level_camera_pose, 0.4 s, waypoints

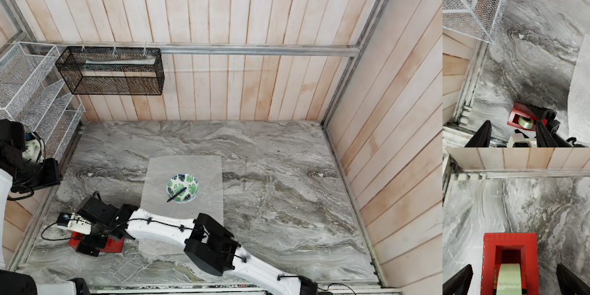R -412 814 307, -72 69 5, 4 -3 100, 91. L -465 621 386, -13 91 38, 95 0 32, 47. Camera 877, 1 77 63, 100 -2 0
R397704327428569505504497600091 L384655346487591538595500532047

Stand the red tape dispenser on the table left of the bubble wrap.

R401708326433574501502500600093 L384655346487591539595500532048
